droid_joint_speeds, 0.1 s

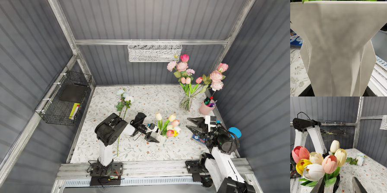R joints -18 42 11 87 -82 54, 163 -178 307, 36 93 12, 93 -37 3, 40. L joints -39 111 39 40 76 30, 168 -38 93, -45 -88 -12, -89 45 2, 61. Camera -122 65 891, 63 -2 -78, -3 -100 0

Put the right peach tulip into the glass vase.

[-0.01, -0.01, -0.01, 0.04, 0.02, 0.06, 0.57, 0.00, 0.00, 0.00, 0.00, 0.00, 0.00, 0.52]
